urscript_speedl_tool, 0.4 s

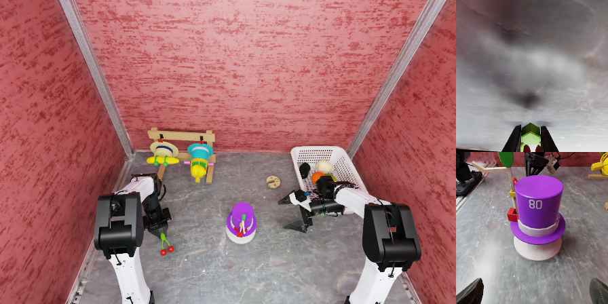R 217 756 417, -93 36 -3, -4 -1 100, 90. L -240 855 381, 15 94 -32, 91 0 41, 15. Camera 888, 1 72 69, 100 -2 0

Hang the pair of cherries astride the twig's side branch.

speedl(in_tool([0.000, 0.000, 0.000, 0.00, 0.00, 0.00]), a=5) # right
rq_move(0) # right
speedl(in_tool([-0.107, 0.096, -0.041, -0.08, 0.63, 0.20]), a=5) # left
rq_move(255) # left
